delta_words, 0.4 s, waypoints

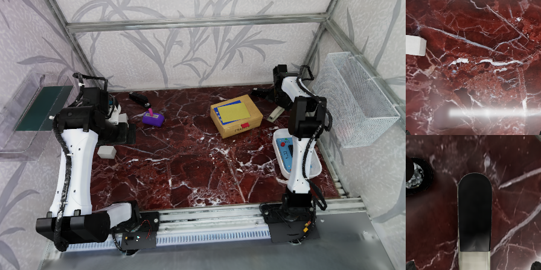R 383 804 741, 29 91 29, 73 -2 -68, 85. L -297 604 405, -3 92 38, 100 1 5, 93. Camera 872, -1 82 57, 100 2 0

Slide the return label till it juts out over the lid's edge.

R up 50 near 3 tipaway 2 open 1 L near 1 tipaway 0
